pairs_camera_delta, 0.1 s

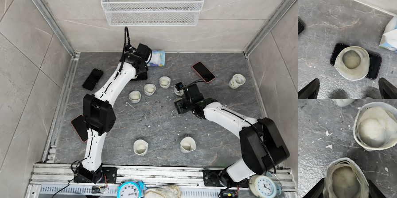R 178 25 872, -19 -3 98, 90 -40 17, 57. L -91 -162 864, -24 -10 97, 91 -38 18, 91. Camera 842, -2 -42 -91

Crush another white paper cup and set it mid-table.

R: grip=-2 | L: grip=+1
